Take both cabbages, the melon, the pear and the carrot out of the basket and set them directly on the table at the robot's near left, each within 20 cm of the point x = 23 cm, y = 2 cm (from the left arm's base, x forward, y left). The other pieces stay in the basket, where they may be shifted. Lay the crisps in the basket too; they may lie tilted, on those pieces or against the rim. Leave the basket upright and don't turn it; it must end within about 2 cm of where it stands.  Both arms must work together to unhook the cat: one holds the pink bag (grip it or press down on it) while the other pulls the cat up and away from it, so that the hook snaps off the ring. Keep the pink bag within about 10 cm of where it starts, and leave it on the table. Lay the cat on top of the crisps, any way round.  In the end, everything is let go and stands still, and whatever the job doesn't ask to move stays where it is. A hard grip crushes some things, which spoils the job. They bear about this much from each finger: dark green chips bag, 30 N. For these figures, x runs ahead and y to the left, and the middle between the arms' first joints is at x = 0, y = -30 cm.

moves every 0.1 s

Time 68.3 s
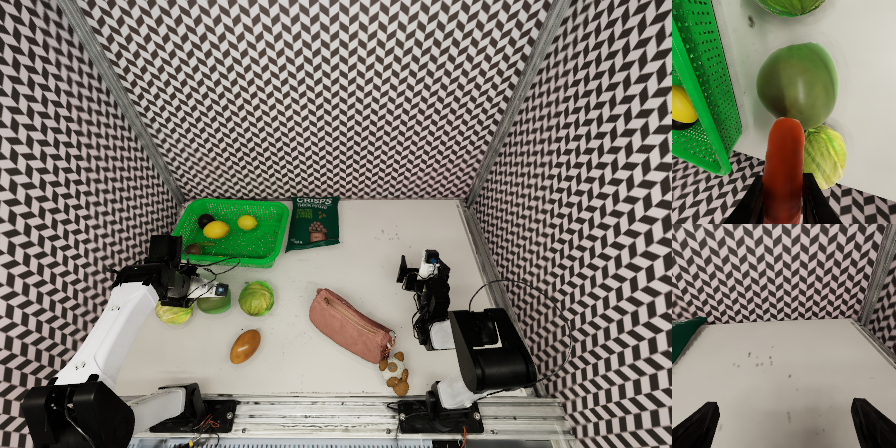C551 R563691375505516599600502494093 L401687347485591538492537407025

L487488463505490501500
L488494464505491501500
L489501464504491501500
L488507456503490501500
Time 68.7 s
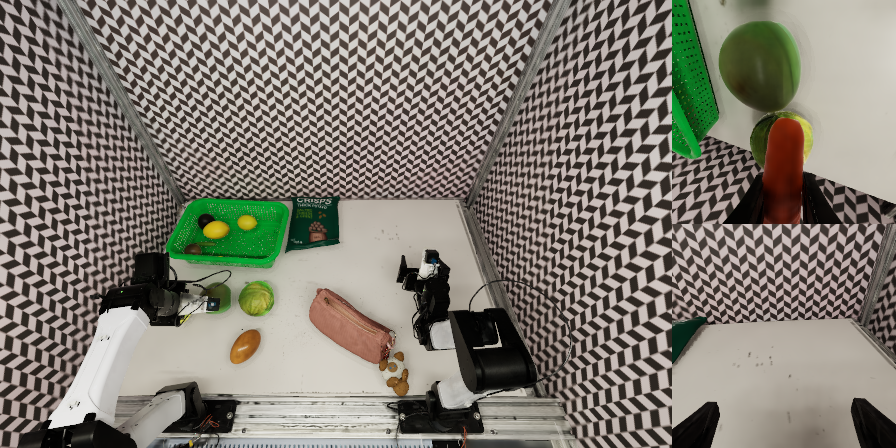C551 R563691375505516599600502494093 L397689335482591536500537407025

L492501467504493501500
L493507474504495501500
L494517477503496501500
L494527475502496501500
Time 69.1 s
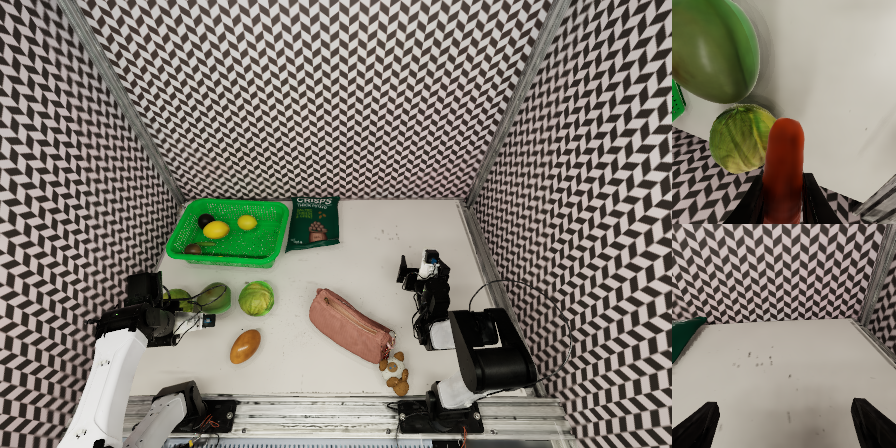C551 R563691375505516599600502494093 L395695325480593531508533406025

L496516485505498502500
L496516494507499502500
L495520499508500502500
L495527497507500502500
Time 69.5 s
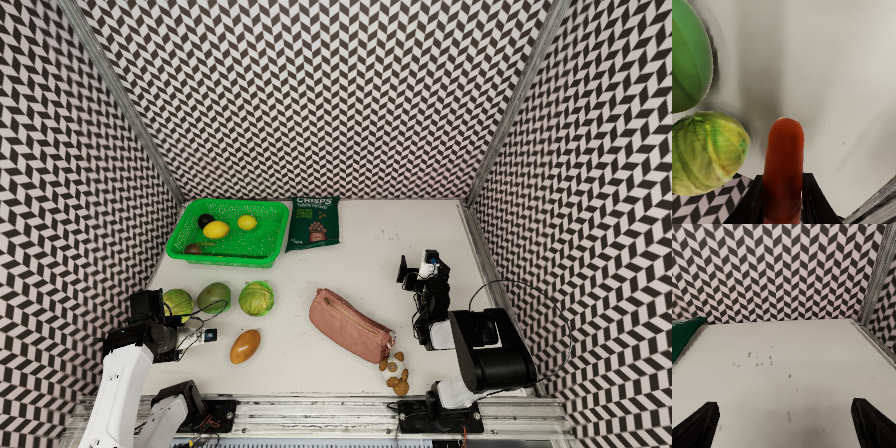C551 R563691375505516599600502494093 L394706319481594529511531406025

L496519500507501503500
L496512506505501502500
L495508509504501501500
L495510507501500500500
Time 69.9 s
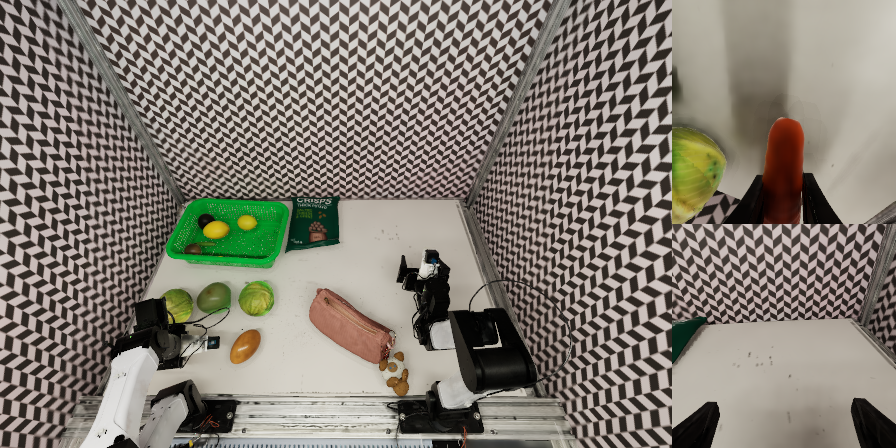C551 R563691375505516599600502494093 L394714317482595525511527404025

L496510505501500500500
L497506506502500501500
L497503507501500501500
L497502507500500500500
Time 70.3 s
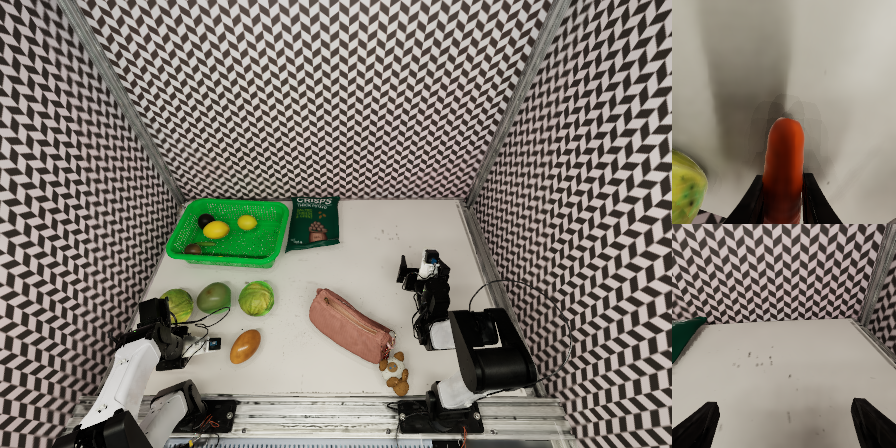C551 R563691375505516599600502494093 L394719316485597518512520403025

L497502506498500500500
L497499508498500500500
L496498508498500500500
L497498506
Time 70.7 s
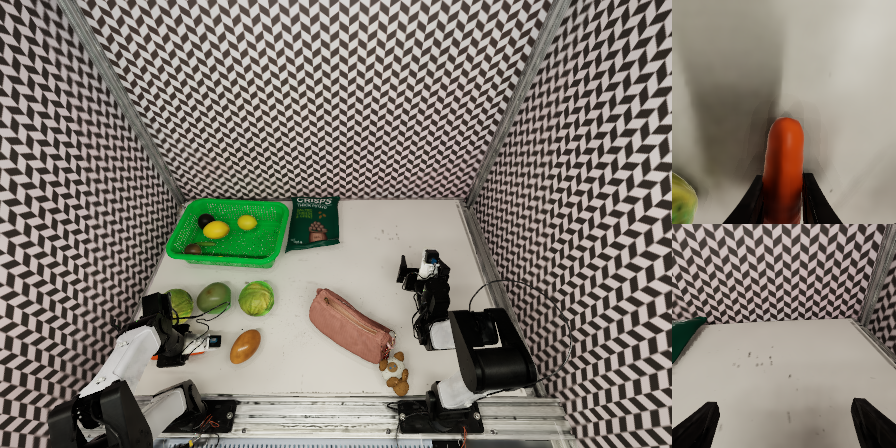C551 R563691375505516599600502494093 L393720317488599511512513402025

L498498503
L499498501
L500498501
L500498501502500501522
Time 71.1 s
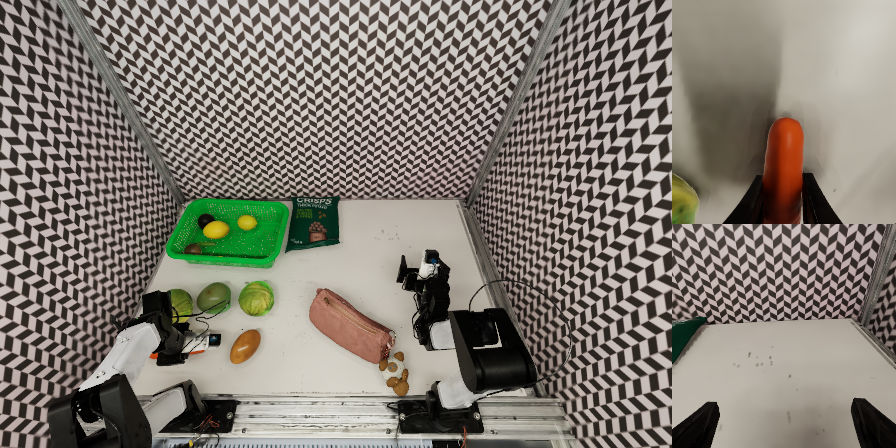C551 R563691375505516599600502494093 L393720318488599510512512401029

L500497501502500501522
L499497501503500501514
L500498499
L500498498
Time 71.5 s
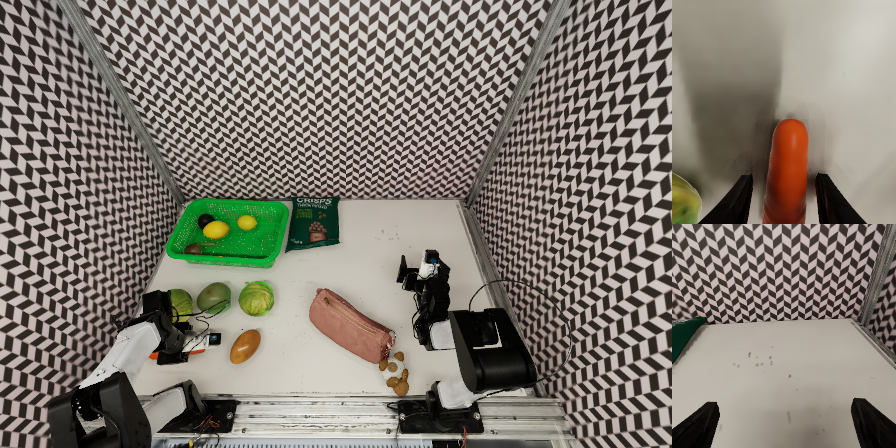C551 R563691375505516599600502494093 L393721318488599512512513402046

L500498498
L500498499
hold
hold
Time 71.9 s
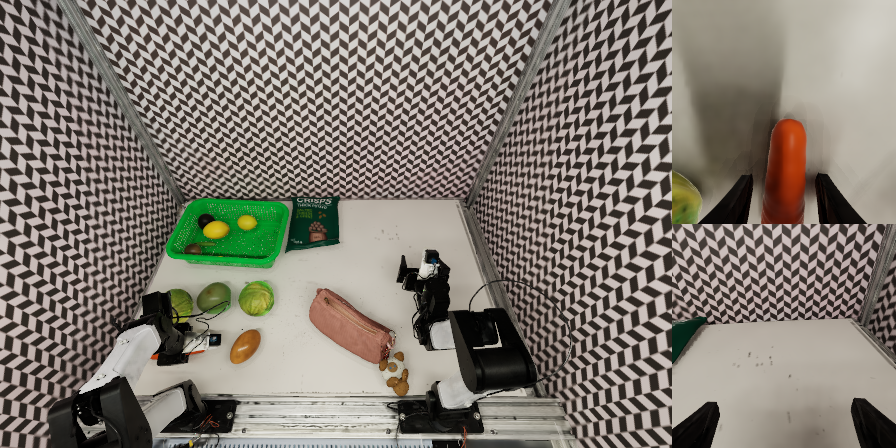C551 R563691375505516599600502494093 L393720318488598513512514402046

hold
hold
L499498501
L498498501
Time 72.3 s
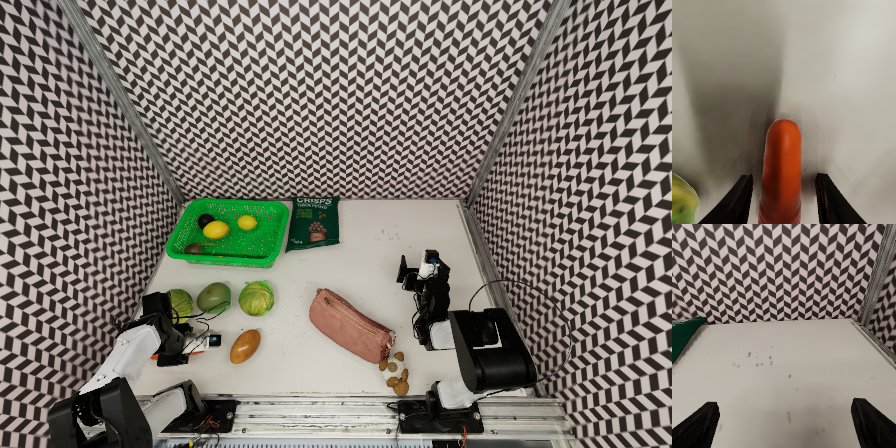C551 R563691375505516599600502494093 L394720317488599512512513402046

L498498502
L498499502
L498499502
L499499502
L499499502
L499499502
L499499502
L499499502
L499499502
L499499502
L499499502
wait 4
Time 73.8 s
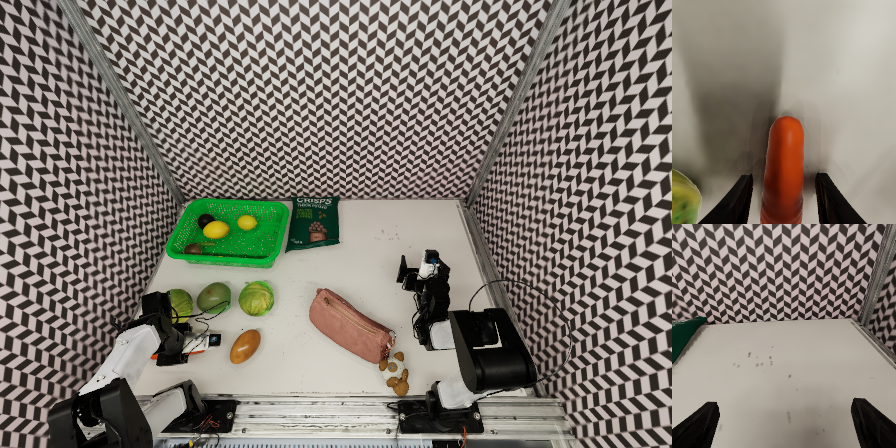C551 R563691375505516599600502494093 L393720318487598512512514402046

R493502503497499504476 L500485500503500502500
R487505506494499508476 L500470500507500503500
R482506510492499511486 L500457500510500504500
R484502509494499510500 L502467497507500503500
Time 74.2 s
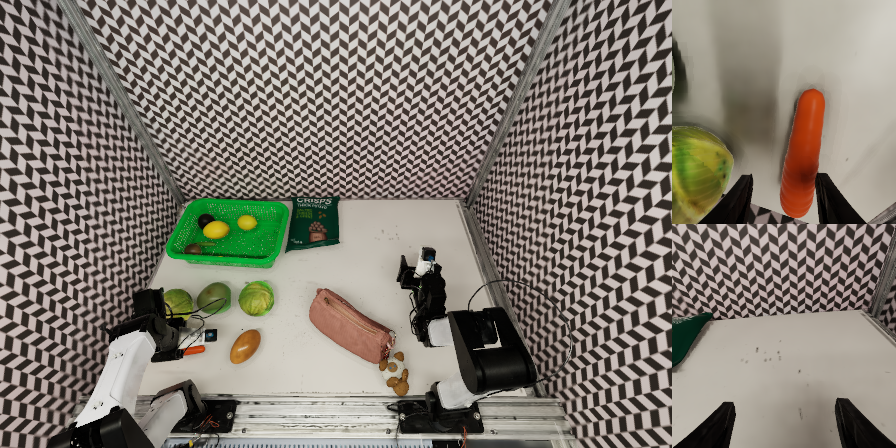C551 R559693377502521598600507497070 L392710320483596524511526404046

R485503508493500511500 L504471492504500501500
R486506507492501512500 L505471490503500501500
R482506509491500514500 L504461493506499502500
R486503507493501511500 L503468495506499502500
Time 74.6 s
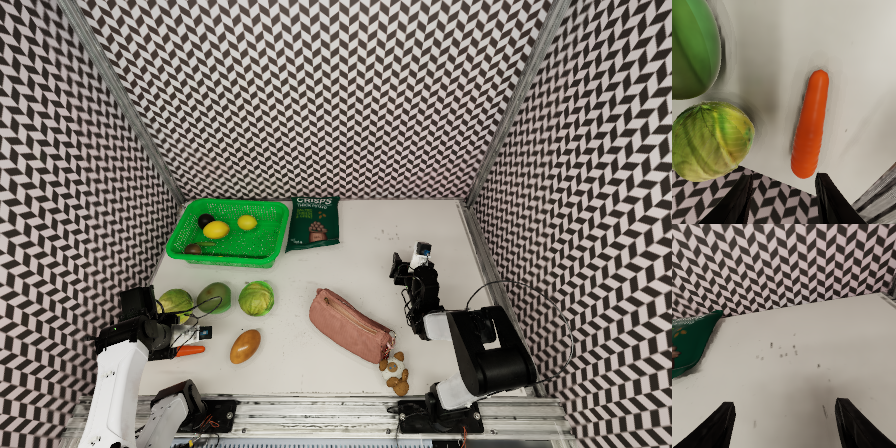C551 R554694380498528596598517497070 L392698320479593531510534406046

R483507509490501514500 L504469496507494499500
R478510510488500516500 L505469496508488496500
R480508509489500514500 L505475498507488496500
R477513510487499516500 L506477501508483494500
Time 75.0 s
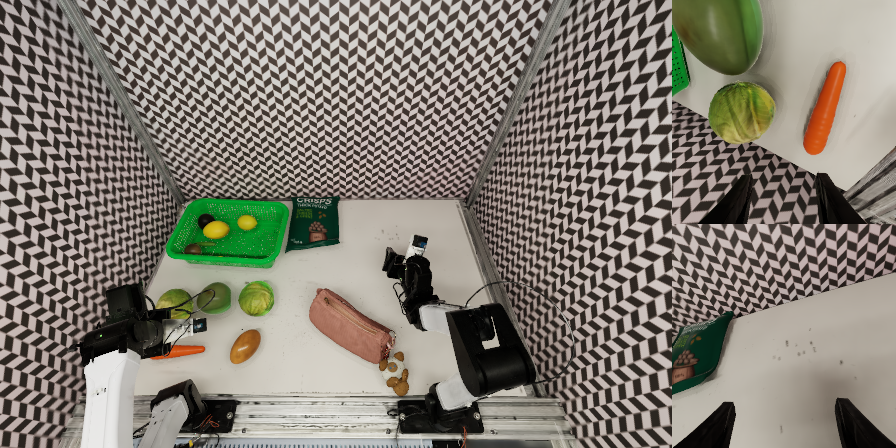C551 R549693383494533594595530496070 L393688320477590538517542411046

R473520509484499518500 L507483502507479491500
R467522512482498520500 L506485503507475489500
R463520513481497522500 L504486505508472488500
R464519512481497523500 L504490505507471487500
